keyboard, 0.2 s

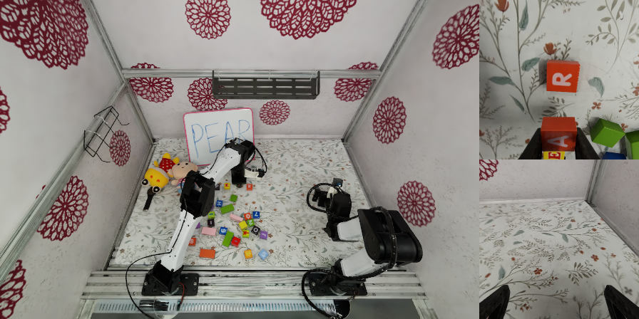R 400 803 485, 21 32 92, 98 -4 -21, 93. L -4 838 543, 2 100 3, 4 3 -100, 29. Camera 884, 0 77 64, 100 0 0

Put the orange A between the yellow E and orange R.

L> f6 s1 k1 x6
